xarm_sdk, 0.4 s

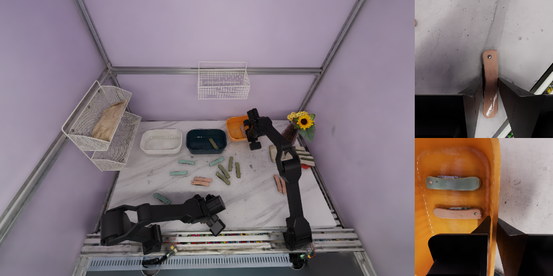R 552 -200 50, 37 1 -93, -92 -17 -37, 2. L 113 56 17, 24 -28 -93, -76 -65 -1, 19. Camera -123 84 881, 63 -2 -77, -2 -100 1
right.set_servo_cartesian([552.1, -199.6, 50.2, -158.5, -3.3, -80.9])
right.set_gripper_position(20)
left.set_servo_cartesian([112.7, 56.2, 16.8, -179.7, -21.4, -49.8])
left.set_gripper_position(191)

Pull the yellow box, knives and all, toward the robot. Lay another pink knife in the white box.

right.set_servo_cartesian([553.5, -199.2, 51.9, -158.2, -3.2, -80.9])
right.set_gripper_position(0)
left.set_servo_cartesian([112.5, 57.3, 25.7, -179.6, -21.5, -50.0])
left.set_gripper_position(0)
